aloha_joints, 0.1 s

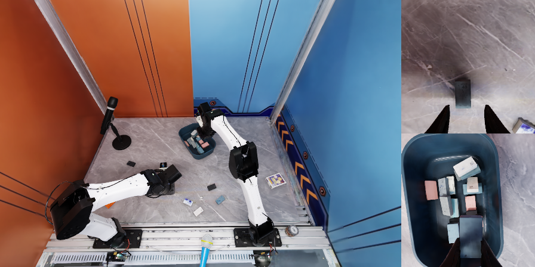R joints 24 134 130 -65 -1 -3, 491 -83 123, 32 16 -93, 45 -89 1, 23. L joints -51 86 49 -41 -15 -54, 211 112 50, 33 1 -94, 7 -100 1, 42. Camera -126 -61 874, 64 0 -76, -1 -100 -1
[-0.892, 1.498, 0.862, -0.722, -0.264, -0.935, 0.45, 0.424, 2.338, 2.262, -1.132, -0.020, -0.047, 0.25]

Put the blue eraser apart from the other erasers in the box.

[-0.896, 1.497, 0.858, -0.737, -0.282, -0.947, 0.46, 0.411, 2.386, 2.260, -1.104, -0.063, -0.142, 0.12]
